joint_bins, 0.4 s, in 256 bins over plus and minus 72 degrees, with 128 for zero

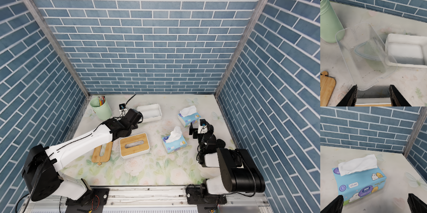R joints -2 88 12 67 2 -8, 366 -321 114, 98 -6 -17, -3 -99 15, 92. L joints -42 91 70 -37 -36 -48, 354 120 169, 71 15 -69, 27 -96 6, 49. Camera -56 -59 797, 64 -1 -77, -1 -100 1

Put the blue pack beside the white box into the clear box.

128 128 128 128 128 128 255 118 123 109 163 145 163 184
